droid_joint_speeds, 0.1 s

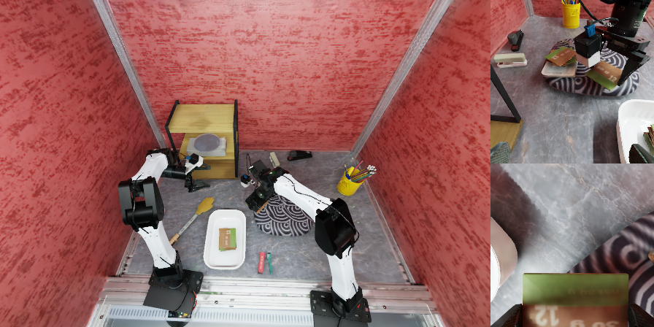R joints 43 121 104 -57 -6 -12, 331 29 101, 12 25 -96, 84 -55 -4, 75. L joints 17 108 86 -76 69 99, 362 249 205, 22 -91 -36, -97 -23 -1, 87. Camera -118 13 883, 64 10 -76, 14 -99 -1

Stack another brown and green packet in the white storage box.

[0.15, -0.07, -0.12, 0.04, -0.08, -0.20, 0.26, 0.00, 0.00, 0.00, 0.00, 0.00, 0.00, 0.00]
